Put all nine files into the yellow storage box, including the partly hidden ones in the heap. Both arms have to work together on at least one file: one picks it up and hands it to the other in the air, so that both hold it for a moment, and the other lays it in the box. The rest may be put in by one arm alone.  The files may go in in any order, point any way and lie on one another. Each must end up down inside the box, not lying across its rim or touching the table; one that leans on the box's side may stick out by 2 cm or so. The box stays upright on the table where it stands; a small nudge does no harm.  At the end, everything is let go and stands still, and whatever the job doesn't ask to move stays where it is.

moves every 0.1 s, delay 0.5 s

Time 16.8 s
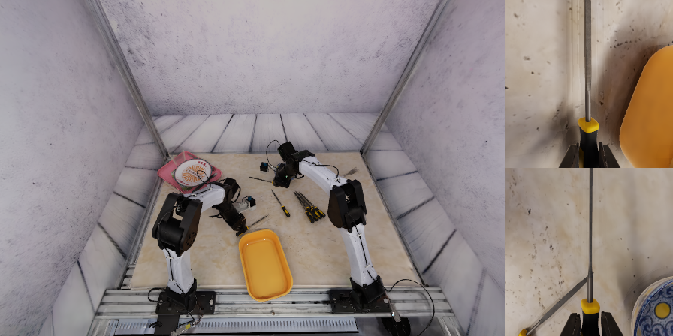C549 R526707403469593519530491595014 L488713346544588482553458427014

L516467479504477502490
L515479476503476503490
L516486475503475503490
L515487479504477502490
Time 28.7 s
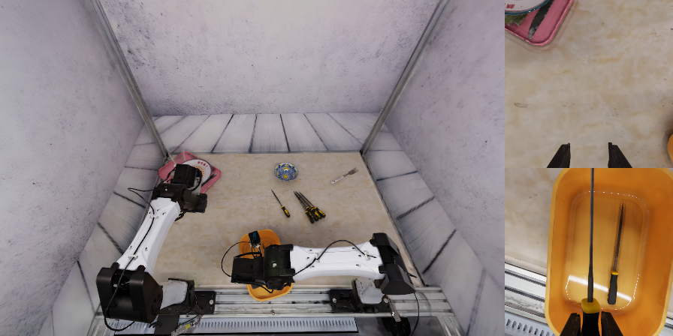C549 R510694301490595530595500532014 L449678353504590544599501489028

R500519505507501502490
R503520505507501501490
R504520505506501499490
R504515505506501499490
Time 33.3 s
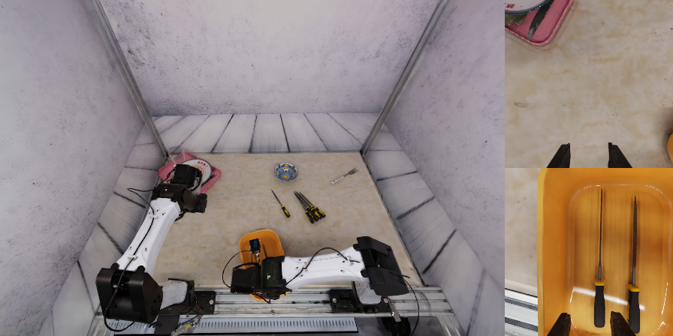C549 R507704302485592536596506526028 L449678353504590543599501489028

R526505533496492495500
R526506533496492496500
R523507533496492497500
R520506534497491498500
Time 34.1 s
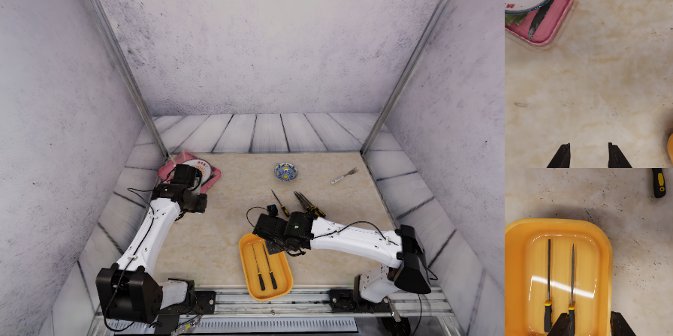C549 R525690325490595530596501528028 L449678353504590543599501489028

R515514536497491500500
R513517537497491500500
R510521538497491499500
R507526538497491500500
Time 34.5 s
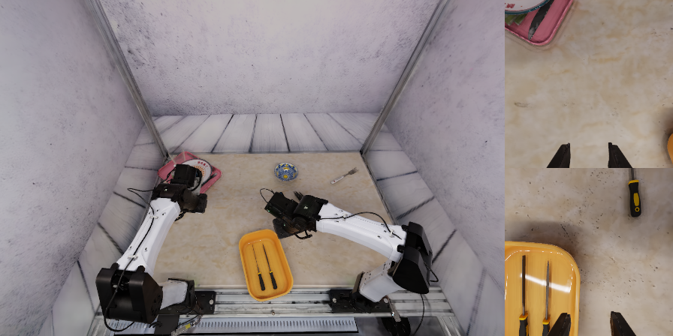C549 R533690337491596527595500531028 L449678353504590543599501489028

R504528538498491501500
R503529536498492501500
R498521526499493501500
R494521520500494502500
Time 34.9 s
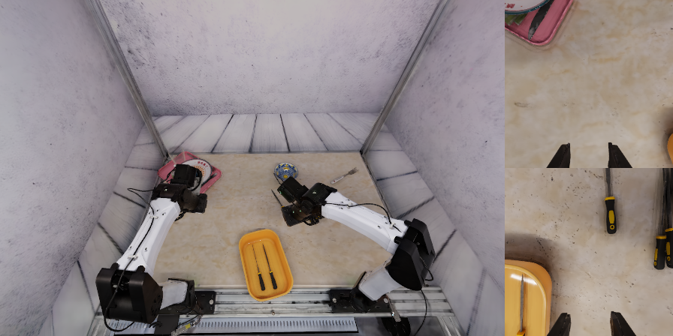C549 R541692348491597524594500534028 L449678353504590543599501489028

R492521516501495502500
R493524516500496502500
R496527514499497501500
R497525511498498501500
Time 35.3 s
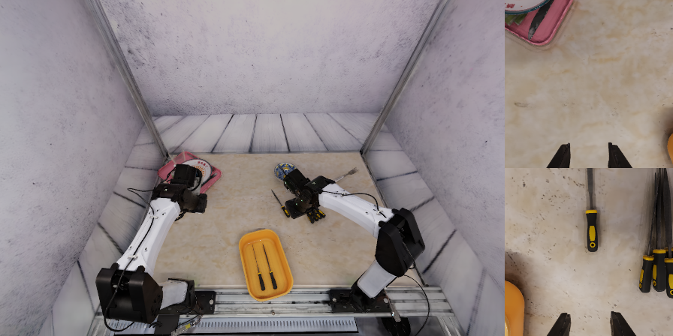C549 R546699359493598520593499538028 L449678353504590543599501489028

R497523508
R497523505
R497524504
R498525503
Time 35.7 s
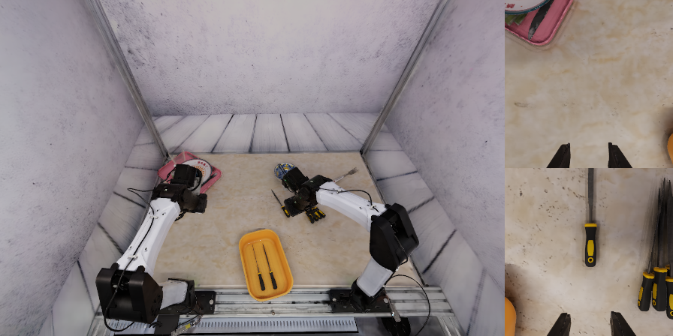C549 R545702363491597520591500542028 L449678353504590543599501489028

R498525504
R498523503
R499520503
R499517502
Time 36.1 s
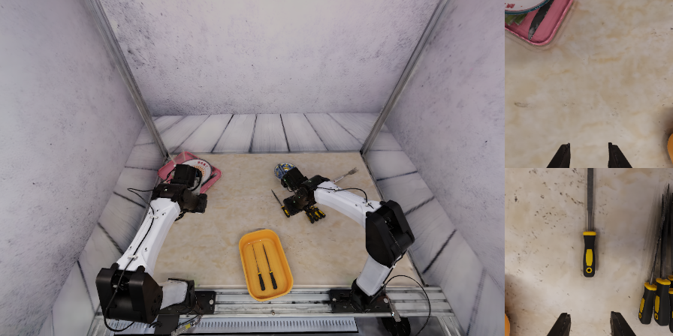C549 R544705365490597521591500543028 L449678353504590543599501489028

R500516501
R500516500
R500516500
R500514500
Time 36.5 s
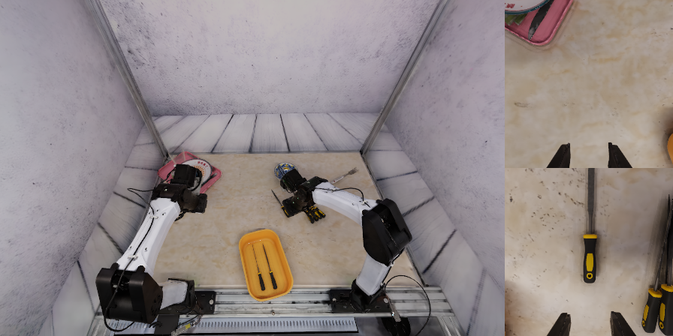C549 R544708366490597521590500543028 L449678353504590543599501489028

R499509500
R499503501
hold
hold
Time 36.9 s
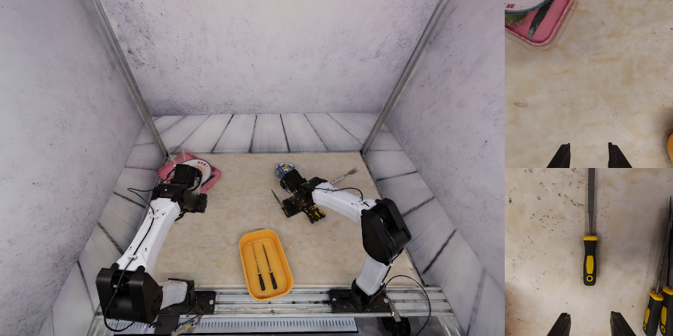C549 R544709366490597520590501543028 L449678353504590543599501489028

hold
hold
hold
R499509501500501500511
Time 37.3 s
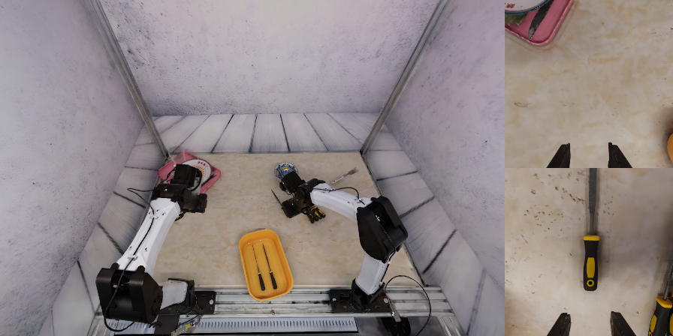C549 R543712366490598519590501543028 L449678353504590543599501489028

R498517503500501500511
R498519504500502499506
R498519505
R497515506
R497513506
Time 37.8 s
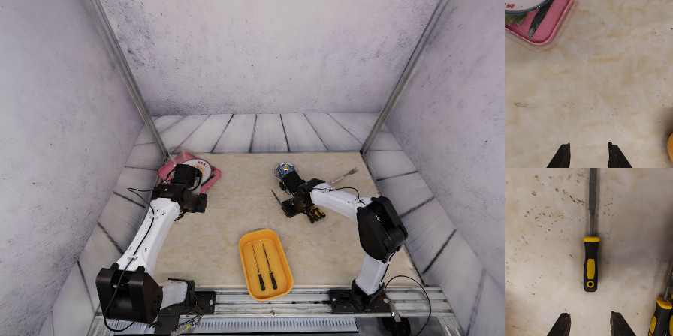C549 R543712366489598519590501543031 L449678353504590543599501489028

R497512506
R497508504
R498507504
R498507503
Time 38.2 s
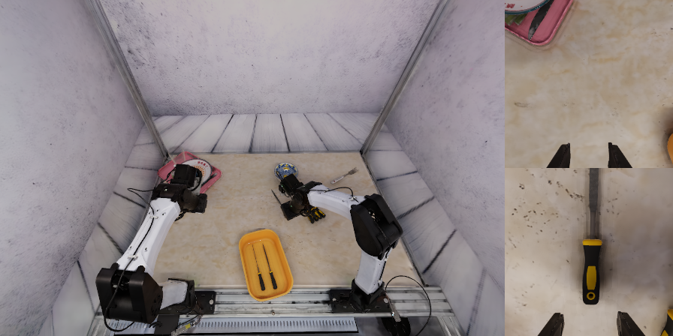C549 R543718367490598517590501543039 L449678353504590543599501489028

R498509503
R499511503
R499508502
R500505501
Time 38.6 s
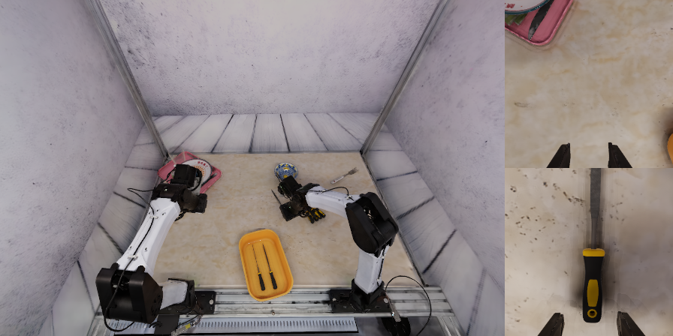C549 R542722368490598518590501543039 L449678353504590543599501489028

R500502501
hold
hold
hold
